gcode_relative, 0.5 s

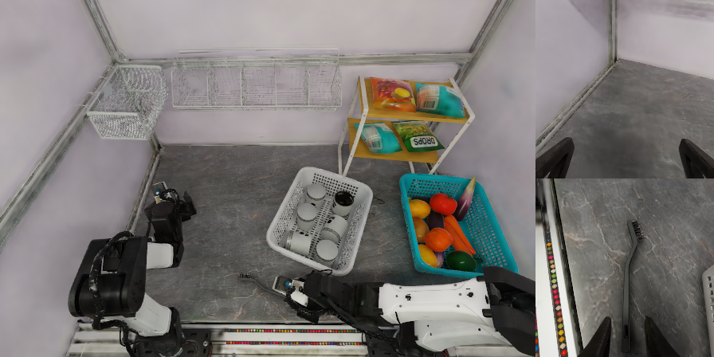R 109 -7 66, 32 64 -70, 94 -31 14, 32. L 391 371 117, 91 31 -28, 33 -94 5, 93. Camera -120 39 852, 63 2 -78, 1 -100 -2

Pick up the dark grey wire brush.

T1 G91 G1 X9.8 Y15.1 Z-35.0 A0.0 B-0.3 C-1.0 S31.2
